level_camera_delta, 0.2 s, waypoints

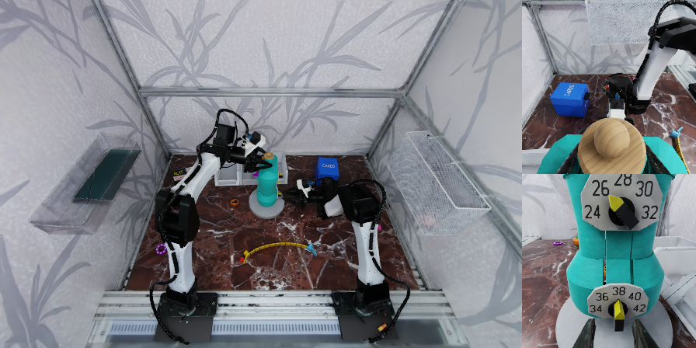R 115 801 534, -100 0 6, 6 0 100, 29. L 33 586 543, 97 24 -1, -1 0 -100, 38. Camera 887, 1 77 63, 100 -1 0

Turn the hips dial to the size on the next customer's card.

R492504505498498499501 L500500500500500500496
